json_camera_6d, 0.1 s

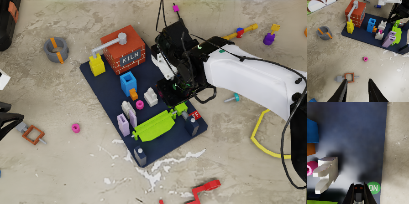R 48 -15 770, -18 26 95, 85 -44 28, 17. L -267 22 573, 45 -19 87, 78 56 -28, 33. Camera 709, 2 -46 -89
{"right": {"position": [0.048, -0.015, 0.770], "rotation": [-0.494, -0.858, 0.137, 0.850, -0.444, 0.281], "gripper": 0.017}, "left": {"position": [-0.267, 0.022, 0.573], "rotation": [0.434, -0.808, -0.397, 0.780, 0.558, -0.283], "gripper": 0.033}}

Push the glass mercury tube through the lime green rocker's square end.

{"right": {"position": [0.048, -0.014, 0.771], "rotation": [-0.497, -0.855, 0.150, 0.851, -0.445, 0.279], "gripper": 0.000}, "left": {"position": [-0.267, 0.022, 0.573], "rotation": [0.434, -0.808, -0.398, 0.779, 0.558, -0.284], "gripper": 0.034}}
